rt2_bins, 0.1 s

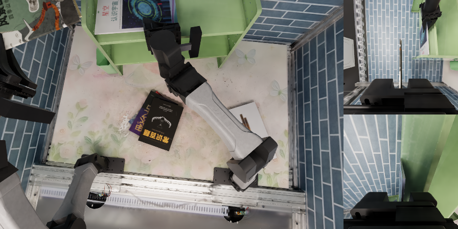R 485 114 313, 94 27 -21, -20 -6 -98, 15. L 305 360 466, 96 -26 -2, -2 -1 -100, 6. Camera 144 1 756, 15 1 -99, 9 -100 0

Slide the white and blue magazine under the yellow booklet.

0 128 128 128 127 136 128 197 128 128 128 128 128 128 255
